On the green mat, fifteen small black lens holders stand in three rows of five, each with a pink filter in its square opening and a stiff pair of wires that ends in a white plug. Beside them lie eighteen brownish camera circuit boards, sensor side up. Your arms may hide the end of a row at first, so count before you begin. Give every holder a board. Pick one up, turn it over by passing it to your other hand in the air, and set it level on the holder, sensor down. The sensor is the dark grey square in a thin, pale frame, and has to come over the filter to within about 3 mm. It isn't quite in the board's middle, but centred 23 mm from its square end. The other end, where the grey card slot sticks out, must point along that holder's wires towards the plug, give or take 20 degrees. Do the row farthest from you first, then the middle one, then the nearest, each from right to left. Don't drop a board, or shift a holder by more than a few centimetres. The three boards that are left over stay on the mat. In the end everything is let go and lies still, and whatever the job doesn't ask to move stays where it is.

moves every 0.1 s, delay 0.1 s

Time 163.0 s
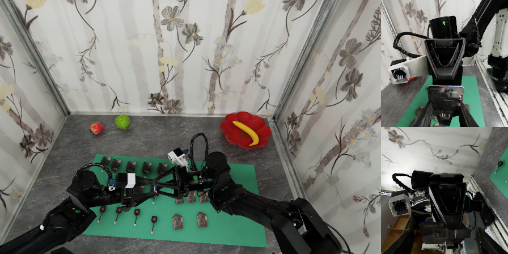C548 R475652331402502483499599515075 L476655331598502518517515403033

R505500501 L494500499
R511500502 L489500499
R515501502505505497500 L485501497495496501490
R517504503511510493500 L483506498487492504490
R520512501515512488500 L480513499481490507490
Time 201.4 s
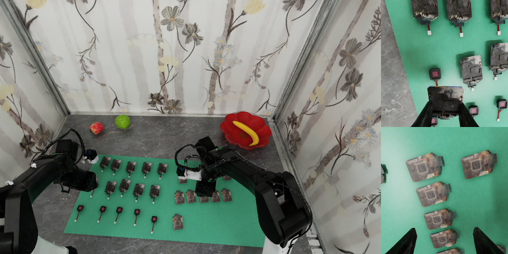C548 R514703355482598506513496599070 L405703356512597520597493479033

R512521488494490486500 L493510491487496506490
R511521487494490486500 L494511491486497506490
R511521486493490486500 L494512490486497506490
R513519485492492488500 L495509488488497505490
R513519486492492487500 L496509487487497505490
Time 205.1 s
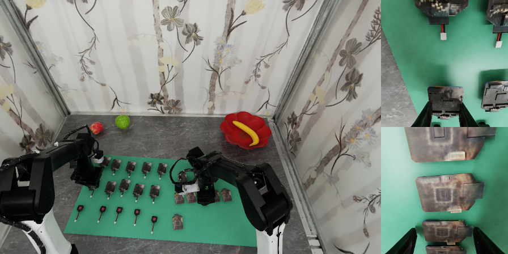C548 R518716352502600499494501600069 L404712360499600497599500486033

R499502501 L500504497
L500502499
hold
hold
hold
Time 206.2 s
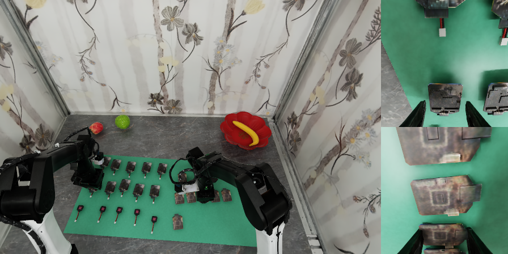C548 R518716352502600500495500600051 L404714359499600497599500486052

R500499500500500500492 L500498501
R500500500500500500492 L500498502
L500498502
L500498502
R500493500 L500491501
R500485500 L500484501
R500474500 L500475500
R500463501 L500467499
R497461503501506506490 L502466497507502496500
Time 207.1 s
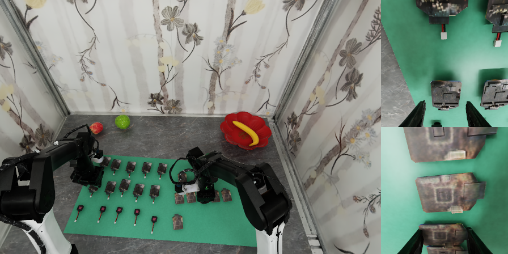C548 R518714352503600497495503600051 L403710361499600496599500486052

R497462501501513511490 L505466495514503493500
R495461498501518516490 L512467492518505490530
R492461497500522519490 L518470491520506488530
R490461494499523520490 L524472494521507486516
R486461492497523521490 L528472495522508485500
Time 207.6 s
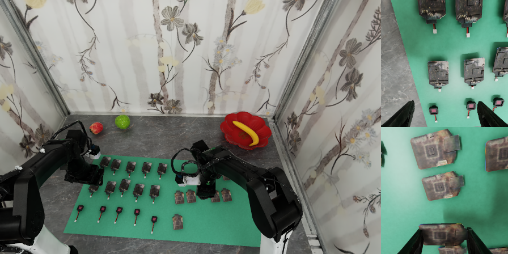C548 R516704351489599499513502599051 L407698356508599512598495482082

R483461491496522522490 L531472495523509485500
R482461491495522523490 L533471496524510484500
R482461491494522523490 L535472496524511484500
R481461491494521524490 L537472496524512484500
R479460491493520525490 L538472496523513484500
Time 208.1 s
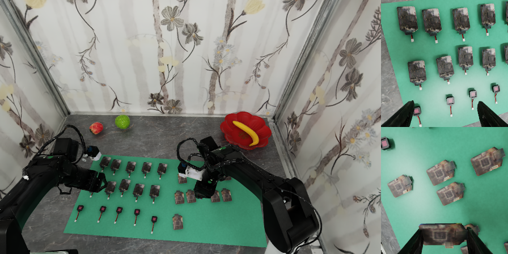C548 R511694347468595498537514592051 L417689351525591534595484473082

R478459492493520526490 L540471496523513484500
R477458493492519527490 L539470496524514483500
R476458494492518527490 L540470496523514483500
R475457494491517527490 L540469495523514483500
R475457495491516528490 L541469495523515483500
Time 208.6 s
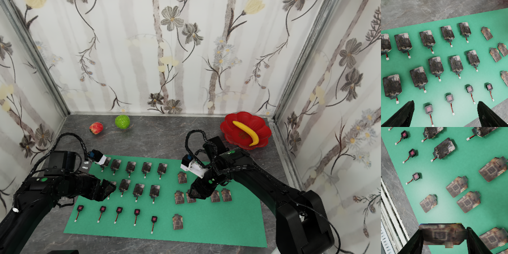C548 R505685342446584497552535578051 L430681346545576547586476456082

R475455495490515528490 L540468494523515483500
R475454495490514529490 L540467494523516483500
R474453495489512529490 L540466494523516483500
R474452494488511529490 L540465493523517483500
R474451494488509529490 L540465492523517483500
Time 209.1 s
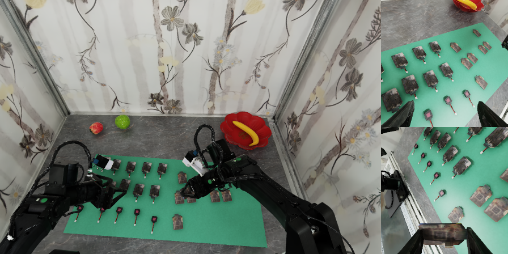C548 R498677339426567497554561558051 L443675341565557551573473438082

R474450493488508529490 L539464491523517483500
R473449493488506529490 L539463490524518483500
R472448491487504529490 L538461490524518484500
R472447491487502529490 L538460489525518484500
R474447491487501529490 L538459488525518484500
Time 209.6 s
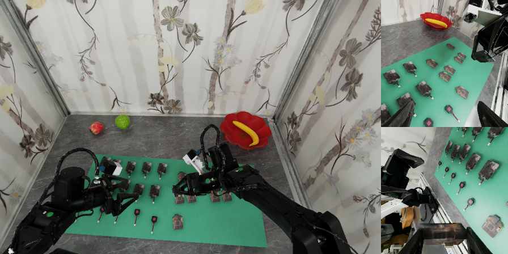C548 R490669335411546495542584533051 L457668336582537544555474420082

R475446491487500528490 L535461488525518484500
R477447491488498527490 L531462489525517485500
R483450494494497523490 L522466492521513487500
R486454495494496522490 L519470492521514487500
R488459495493495520490 L516472491521515487500
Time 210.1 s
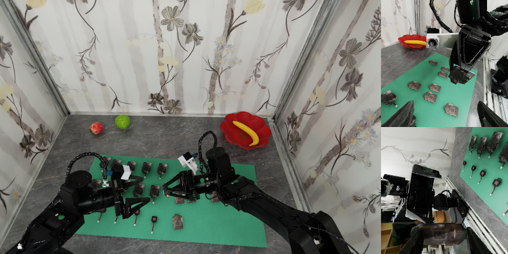C548 R482661333403523491522597511051 L468662334592520534537481409082

R490466495494495517490 L513473490520514489500
R492471496494495516490 L512473489521514489500
R493471496494494516490 L511473488522515489500
R493473496499495514490 L510478490518512491500
R494474495503496511490 L508481490515509493500
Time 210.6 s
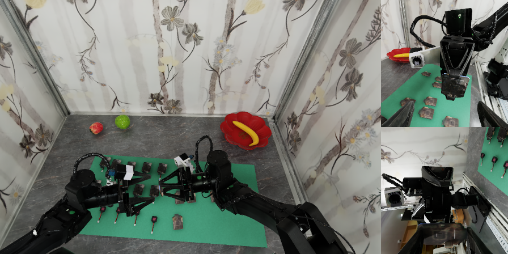C548 R478659333401508485510599491051 L473660334597509523524489404082

R495474494508497510490 L507481490513506494500
R495476495509498508490 L506483492512504495500
R495480497509499507490 L505486494510503495500
R495483498509499506490 L504487496509502496500
R496483500509500506490 L503487497509502496473
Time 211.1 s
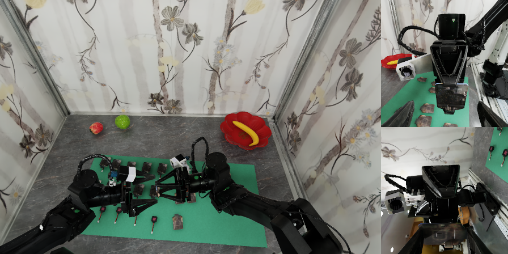C548 R476657330402505482507599490051 L476658332598506518519492402082

R496482501509500506490 L503486497509501496473
R497481502509501507490 L502486498509501496486
R498481503509501507490 L501485498509500496500
R499481503510501507490 L500485498509500496500
R499481503510501506490 L500484498509500496500
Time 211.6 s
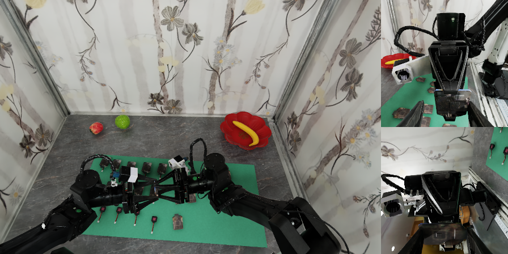C548 R475657330402505482507599490051 L477659332598506518519491402056

R499481503510501506490 L499484498509501496500
R499482502509501506490 L499485498509501496500
R499483502509501505490 L499487498508501496500
R500485501507500504490 L500491497506501497500
R500489501505500503490 L499495498503501499500
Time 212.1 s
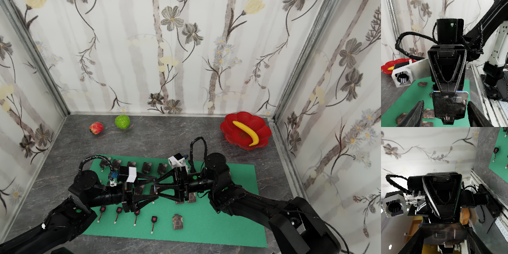C548 R475654331402502483503600496051 L477655332598501518518498402056

R501493499503500502490 L499500498
R501496499 L499503499
R501498499 L500504499
L500504499
L501504500
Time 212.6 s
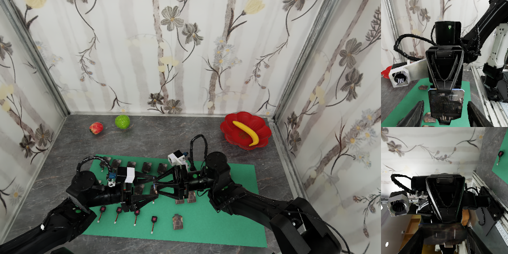C548 R475652331402501483501600499051 L477654331598500517517500402056

L500504500
L500504500
L500504501
L500503500
hold
